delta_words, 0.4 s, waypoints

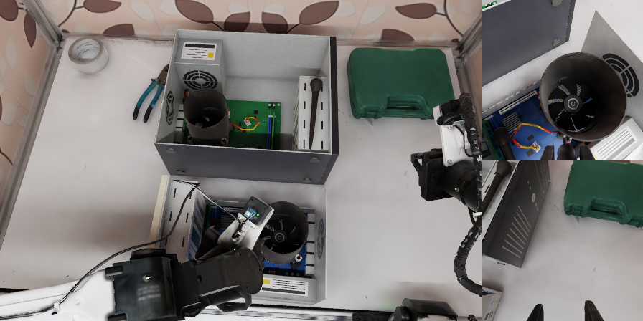R 299 599 269, -12 72 68, 99 1 16, 29. L 4 652 140, 47 72 52, 78 -7 -62, 17. Camera 857, -2 91 41, 100 2 0

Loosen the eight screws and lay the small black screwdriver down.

R right 0 open 1 L left 3 down 8 near 5 ccw 2 tipleft 2 close 17
